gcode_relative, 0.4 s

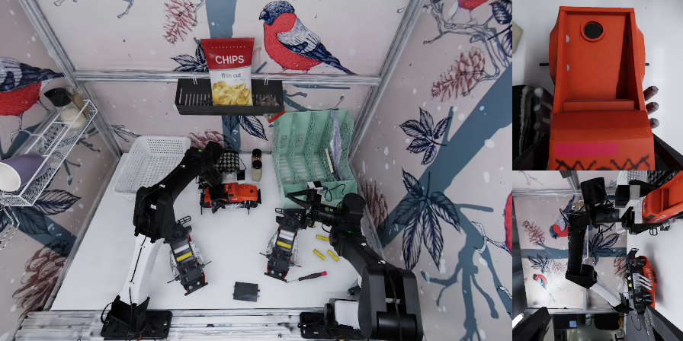R 296 -162 243, 29 96 -1, -2 0 -100, 86. L 450 56 77, 0 -43 -90, -100 -6 3, 85. Camera -117 -41 903, 64 -2 -77, 1 -100 3

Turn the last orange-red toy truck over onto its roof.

T1 G91 G1 X0.0 Y0.0 Z0.0 A0.0 B0.0 C0.0 S87.0
T2 G91 G1 X-0.1 Y-0.3 Z-0.4 A0.0 B0.0 C0.0 S85.6
